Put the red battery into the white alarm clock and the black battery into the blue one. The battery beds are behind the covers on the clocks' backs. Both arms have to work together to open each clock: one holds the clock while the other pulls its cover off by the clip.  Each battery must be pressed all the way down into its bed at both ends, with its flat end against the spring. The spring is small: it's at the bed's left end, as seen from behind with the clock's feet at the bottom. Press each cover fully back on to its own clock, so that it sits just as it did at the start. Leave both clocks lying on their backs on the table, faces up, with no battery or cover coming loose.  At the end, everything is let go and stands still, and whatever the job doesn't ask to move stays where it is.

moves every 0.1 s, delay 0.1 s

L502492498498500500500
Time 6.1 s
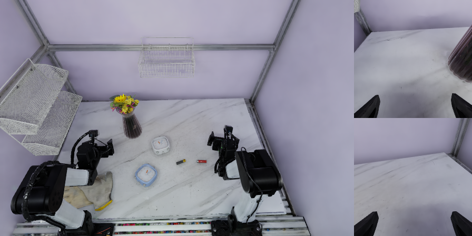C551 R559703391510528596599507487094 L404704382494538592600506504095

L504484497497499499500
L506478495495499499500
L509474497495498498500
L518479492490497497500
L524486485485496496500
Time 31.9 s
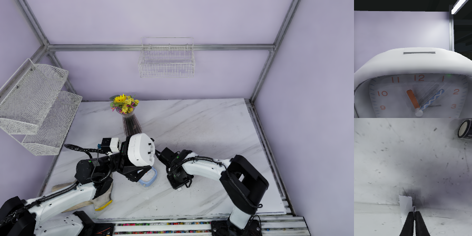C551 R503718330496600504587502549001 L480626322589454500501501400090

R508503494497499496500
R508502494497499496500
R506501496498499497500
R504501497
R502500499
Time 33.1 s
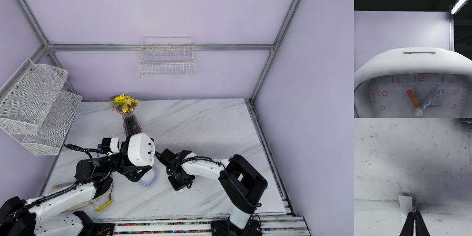C551 R505719328501600501587499550001 L480626322589454500501501400090

R498501502
R498501502
R498501502
R498501502
R498501502
R498501502
R498501501
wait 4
R499501501500500501508
R499501501500500501508
R499500501500500500506
hold
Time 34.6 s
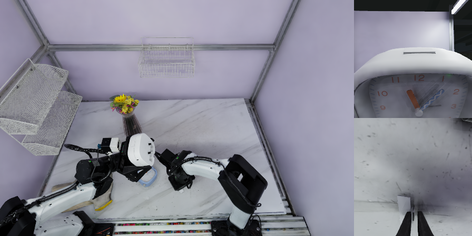C551 R505720329501600501586499550007 L480626322589454500501501400090

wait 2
R500494499
R500488499
R500482499
R499477500
R505471507501493503505
R512467513503486505505
R521467519504481507506
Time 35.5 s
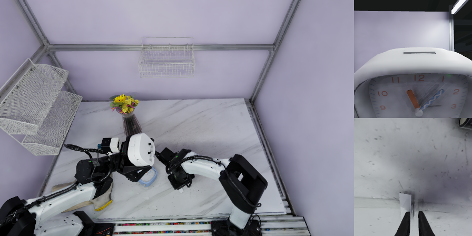C551 R505717330501600501585499553010 L480626322589454500501501400090

R525468523506477509500
R526475522505474508506
R527481519505472508500
R525485519504471508505
R524485520505470509500
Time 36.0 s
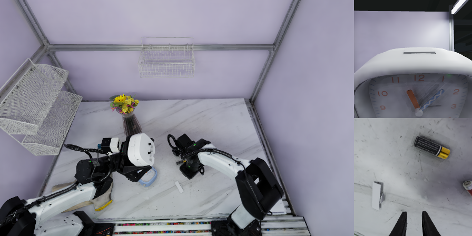C551 R517711340492600506571502570018 L480626322589454500501501400090

R522485521506470510506
R520485522507469510500
R519486522507469511500
R518486522507470511500
R509487516506476509500
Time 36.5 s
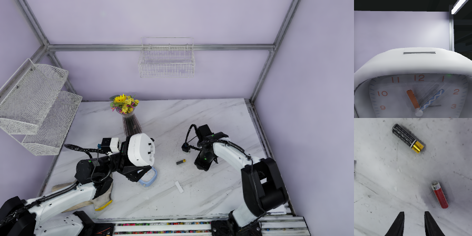C551 R529710349482598505547504588024 L480626322589454500501501400090

R506489516506478508500
R504491514505480508500
R506491515504482508500
R506491513504486507500
R502492509503487506500
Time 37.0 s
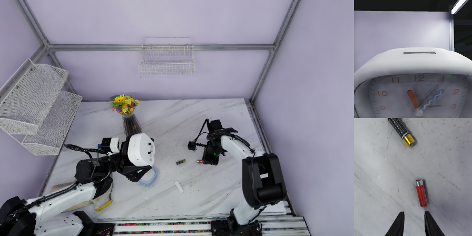C551 R535710356475597505527502596024 L480626322589454500501501400090

R499494506503489506500
R498495506502491506500
R499496506502492506500
R500496506502493506500
R500495507503493505500
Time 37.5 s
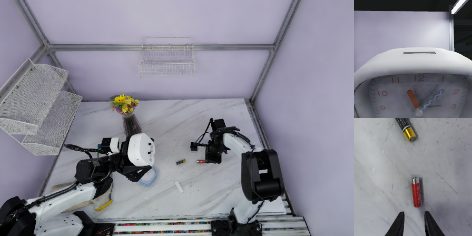C551 R537712358472596503515501599024 L480626322589454500501501400090

R498494506503494505500
R497492505502496505500
R496491504501498505500
R496490503501499504500
R496489503501500504500
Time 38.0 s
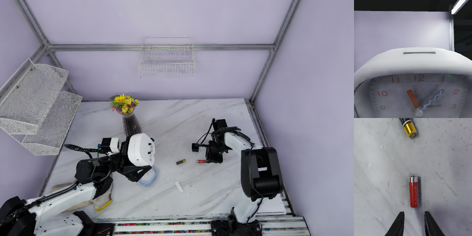C551 R538714359470595503510500599024 L480626322589454500501501400090

R496489503501500504500
R496489503501500504500
R497490501501500503500
R498493498
R499495496
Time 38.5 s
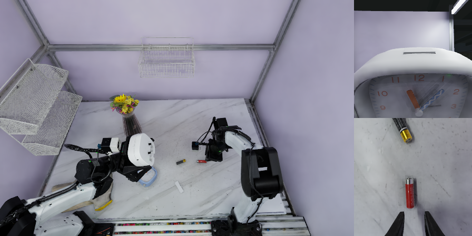C551 R537712360468595504510499599024 L480626322589454500501501400090

R500496498
R500496499
R500496500
R500497501
R500498501
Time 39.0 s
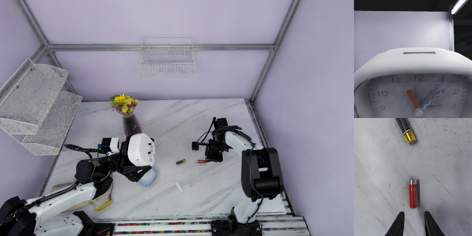C551 R537712359467594503510500600024 L480626322589454500501501400090

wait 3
R500506500500499500500
R499512499500498499500
R499517499499497499500
R499521498499496499500
R500522496498497499500
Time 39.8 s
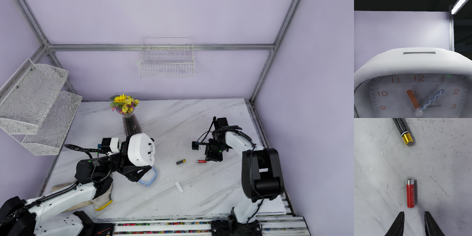C551 R537711360467594505509498600024 L480626322589454500501501400090

R500524494497497499500
R500524495497498499500
R500523495497499499500
R500523495497499499500
R500523495497499499500
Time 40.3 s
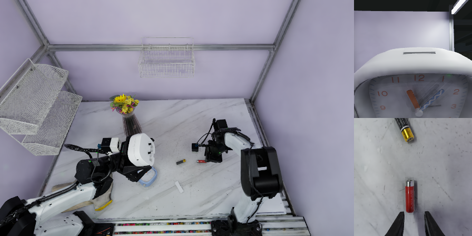C551 R537715360467594505507497600024 L480626322589454500501501400090

R500523495497499499500
R500521495496499499500
R500518494496499499500
R500515494497499499500
R500514494497499499500
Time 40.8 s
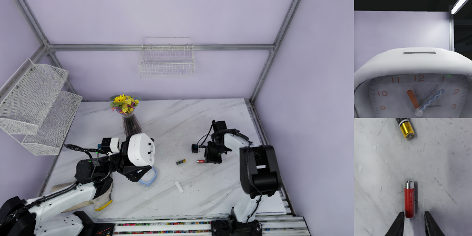C551 R537718360467594505507497600024 L480626322589454500501501400090

R500514494497499499500
R500513493497499499500
R500512494497499499500
R500508496
R500504499
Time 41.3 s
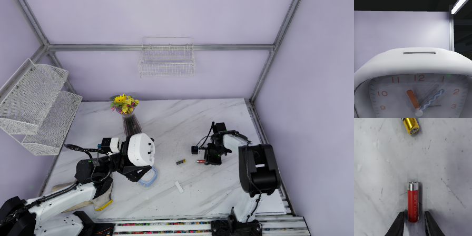C551 R537720359467594503507499600024 L480626322589454500501501400090

hold
hold
hold
R501500499499500500491
R501500500499500500491
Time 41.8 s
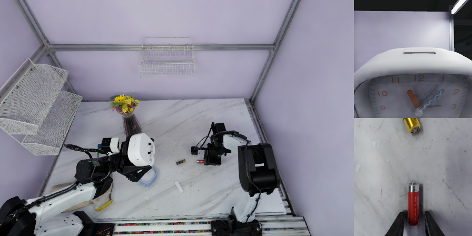C551 R536721359467594503506499600023 L480626322589454500501501400090

R501500500499500500485
R501500500500500500488
R501500500500501500489
R501500500500501500494
R501500500500501500494
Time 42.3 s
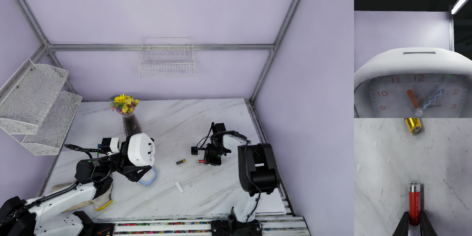C551 R536721359467594502506500600013 L480626322589454500501501400090

R501500500500501500494
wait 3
R500487500
R500475500
R494458496495505503490
R488443495491511506490
R479435491488515509490
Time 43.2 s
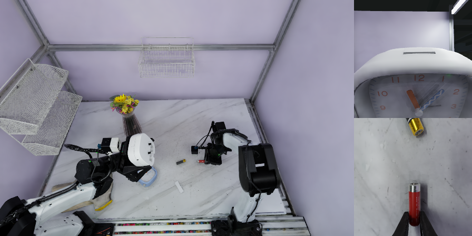C551 R536717358467594499508504600013 L480626322589454500501501400090

R473435482484518512490
R468438473481518513490
R466439470479519514490
R466438470480520514490
R466436470480520514490
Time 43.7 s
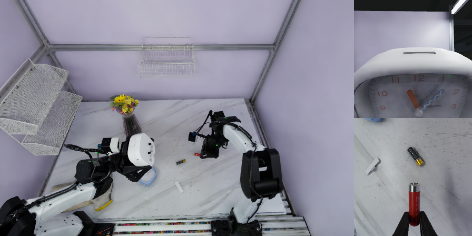C551 R528697355457590491526522594012 L480626322589454500501501400090

R467435470480520515490
R467435470481520515490
R469435469481521515490
R469434468481521515490
R470433469481520515490
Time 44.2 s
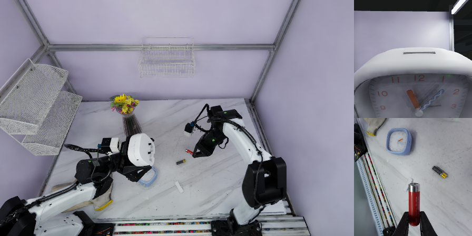C551 R517679346443581485542545579012 L480626322589454500501501400090

R471433470481520515490
R473433469480520515490
R474433468480520516490
R476432468481520516490
R477432467481520516490
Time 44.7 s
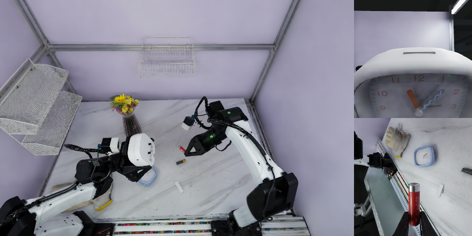C551 R508659337429569484552566555012 L480626322589454500501501400090

R478431468481519516490
R479432468481519516490
R480432470482519516490
R481432470483519516490
R477435472484519517490
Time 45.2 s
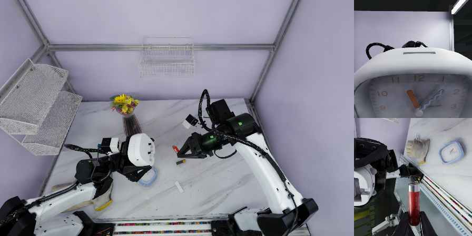C551 R501640325418556488552582524012 L480626322589454500501501400090

R473439474484519517490
R474456484489516514490
R479473497493513510490
R483485508497510507490
R486488510500508506490
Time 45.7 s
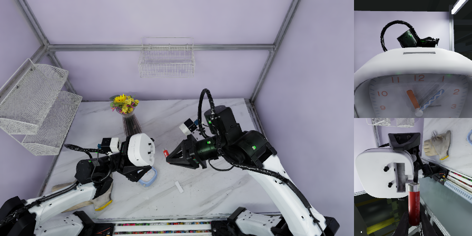C551 R492626315410544493544590500012 L480626322589454500501501400090

R487487507503505506490
R488488504504504506490
R488488503505503506490
R490488503505503505490
R494485503506502506490
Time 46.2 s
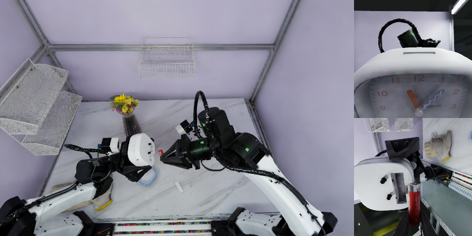C551 R488628316410543495544590494012 L480626322589454500501501400090

R496484504506502506490
R497485503506501505490
R498486503506501505490
R498486502506501505490
R498487501506500505490
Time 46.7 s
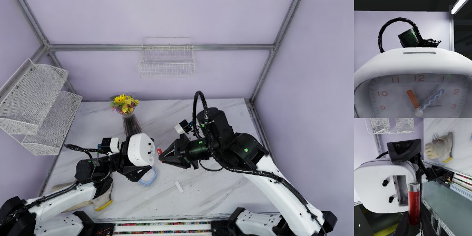C551 R487627317409542497543590494012 L480626322589454500501501400090

R499489500504500504490
R500492499503500503490
R501494498
R502496498
R501498499
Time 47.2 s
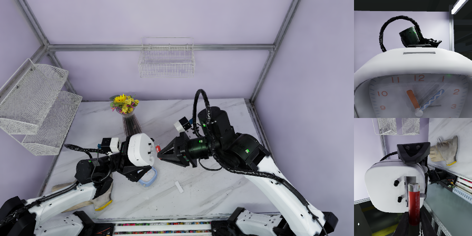C551 R487624317408539499539592498012 L480626322589454500501501400090

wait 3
R496502499
R492503499499500499490
R489504499
R488506502
R490506504
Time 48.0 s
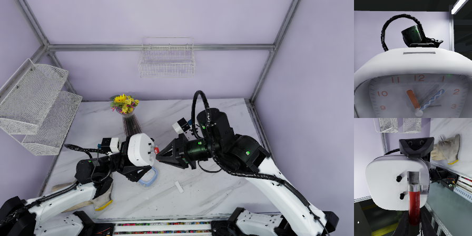C551 R485624315408539498539592499012 L480626322589454500501501400090

R490507506
R489508506
R488509505
R490509507
R491508509
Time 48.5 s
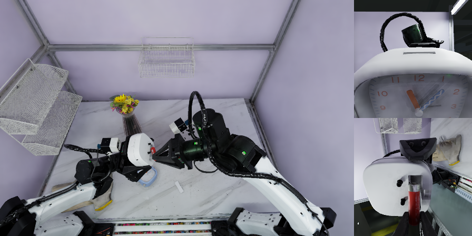C551 R483624316408539499539592498012 L480626322589454500501501400090

R493506509
R495506507
R497505505
R498505504
R497505504
R497505504
R497505504
R498504503
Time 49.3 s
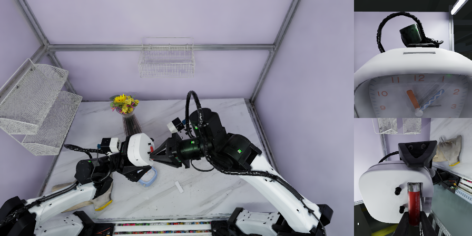C551 R481625317408539499539592498012 L480626322589454500501501400090

R499503502
R500502501
hold
hold
hold
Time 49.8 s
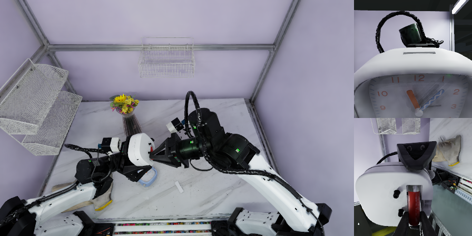C551 R481626317408539498539592497012 L480626322589455500501500400090

hold
R500500500500500500514
R500500500500500500509
R500500500500500499506
hold
hold
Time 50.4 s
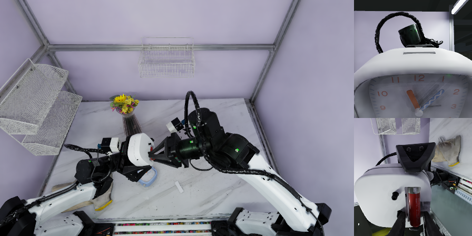C551 R480626318408539499540592497021 L480626322589454500501501400090

hold
hold
R501500500
R503501500
R506500500
R508499499
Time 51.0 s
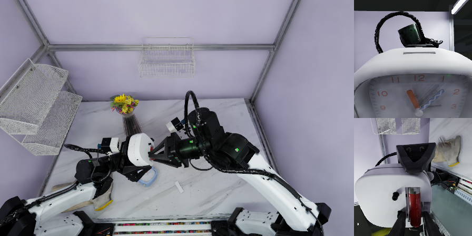C551 R480626318408540499540592498021 L480626322589454500501501400090

R508499498
R509496496
R510494494
R511493494
R508493492
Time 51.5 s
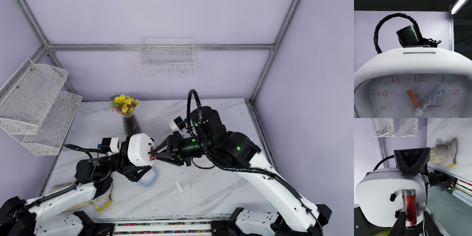C551 R482626319409541500541591497021 L480626322589454500500501400090

R505492490
R504492489500498502488
R504492491500498502488
R504494491500499502493
R504494491
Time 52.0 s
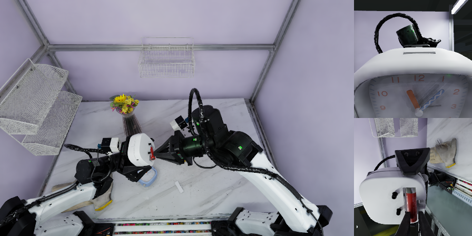C551 R483626319409541500541591497009 L480626322589454500500501400090

R504494492
R504494492
R503496492
R502498494
R500501497
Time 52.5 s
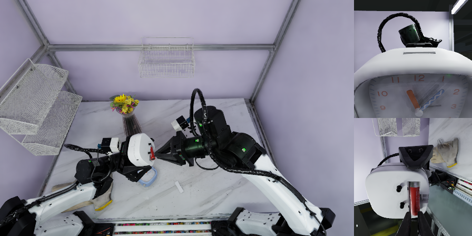C551 R484624318408540500540592498007 L480626322589454500500501400090

R499503500
R499504501
R499504501
R499504501
R499503501
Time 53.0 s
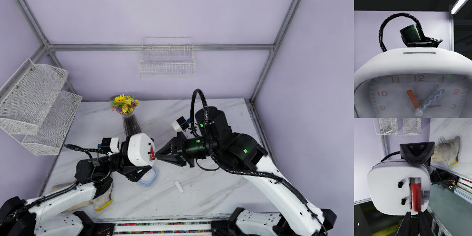C551 R484624317408539499539592498007 L480626322589454500500501400090

R499502501
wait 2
L505498499500501499490
L509495498500503499490
L513491498501504499490
L514485499502504498490
L509485499503503497490
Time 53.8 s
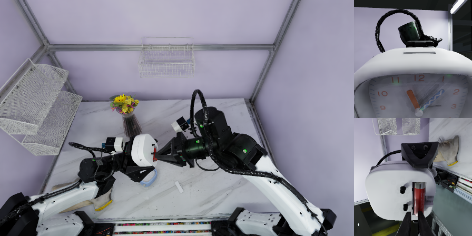C551 R484624317408539499539592497007 L483626322589455498497500400090

L505488498502502498490
R498502502 L512481498503503497490
R498503502 L521474499503506496490
R498503502 L520475499503505496490
R496507501498499498500 L514482498502504497490
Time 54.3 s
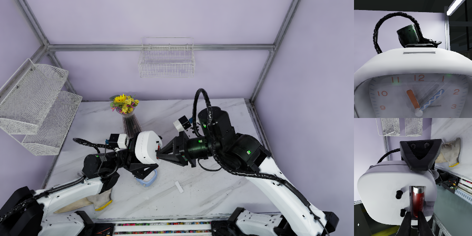C551 R486621317407537502537593499007 L487622322588453493494504400090

R492513500496497496500 L508492499
R491516501495497496500 L507495500
R491516501495497496500 L507495500
R491516501496497496500 L507495500
R491516501495497495500 L507495500
R491516501495497495500 L507495500
R491515501495497496500 L507495500
R491516501496497496500 L507495500
R492516501496497496500 L507495500
R492516501496497495500 L507495500
R491516501496497495500 L507495500
R492516501496497496500 L499503500497499501490
R492516501496497496500 L492510500496497502490
R492516501496497495500 L491511500496497502490
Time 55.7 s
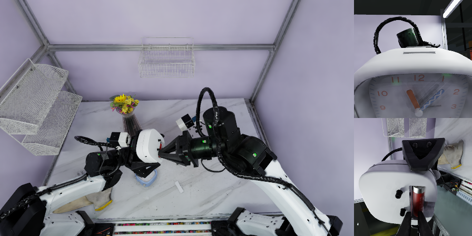C551 R487619316406535502535594501007 L488620321587451491493506400090

R493514502496498496492 L490512501496497503490
R498509502498500497492 L490511501497497502490
R500506501 L496502499498499501490
R501504500 L502496498500501500490
R502503501 L505492497
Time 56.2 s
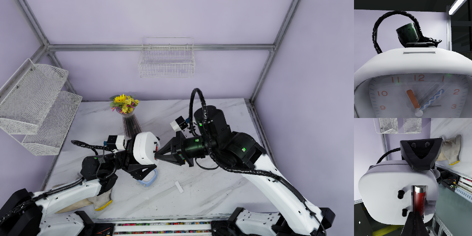C551 R484623317408539498539592497000 L484625322589454496497501400090

R502503500 L507489497501502499490
R502502500 L509487497501503498490
R501502500 L511486497502503498490
R500504501 L512485498502504498490
R499504501 L511485498502503498490
R498504500 L509487499501503498490
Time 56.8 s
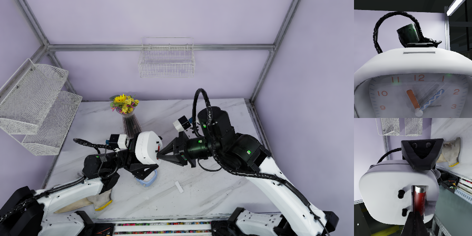C551 R486622317407538501538593499000 L487623322588453494494503400090

R496506500 L508489498
R496506499498498499500 L507490498
R495506499498498499500 L507490498
R495506499498498499500 L506490498
R495507500498498499500 L506490498
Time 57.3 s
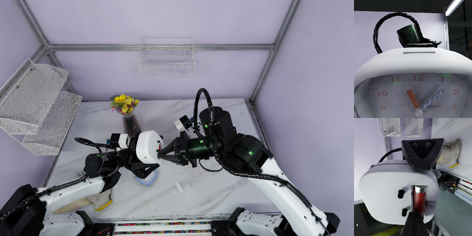C551 R486621317407538502538593500000 L487623322588453493494504400090

R495507500498498499500 L506490498
R495507500498498499500 L506490498
R495507500498498499500 L506490498
R495507500497498499500 L506490498
R495507500497498498500 L506490498
R495507500498498499500 L506490498
R495506500498498499500 L506490498
R495507500498498499500 L506490498
R495507500498498499500 L500493498499500499490
R495507500497498499500 L493496498499498499490
R495507500497498499500 L489500498499497500490
R495507500498498499500 L485503498498496500490
R498502500 L492499499499497499490
L500490498501500497490
R501497500 L508481497503502496490
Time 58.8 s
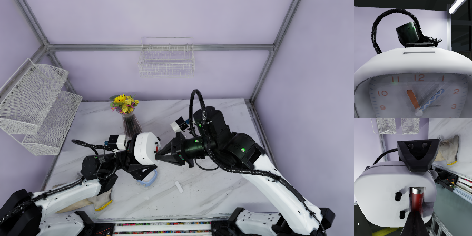C551 R484625317408540498540592497000 L485625322589455496496500400090

R501497500 L514477497503504496490
R501498500 L512477497504504495490
R498500500 L509481497503503496490
R496502499 L504487498501501497490
R495504500498498499500 L504488499
